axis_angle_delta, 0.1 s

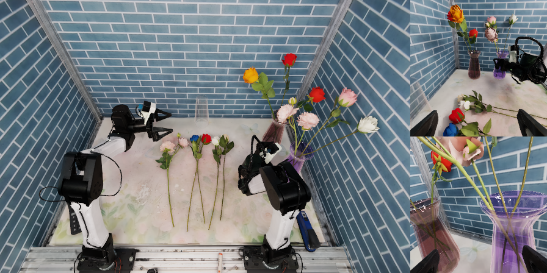R 377 -381 180, 49 -87 5, -86 -49 -15, 92. L 461 94 275, 15 -99 0, -99 -15 2, 91. Camera -133 -45 900, 64 -2 -77, -1 -100 2

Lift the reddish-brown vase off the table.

right position: 3.5 0.6 -3.7; rotation: -0.25 0.92 0.32 9.9; gripper: 9.2
left position: 0.0 0.0 0.0; rotation: -0.09 -0.99 0.04 0.1; gripper: 9.2
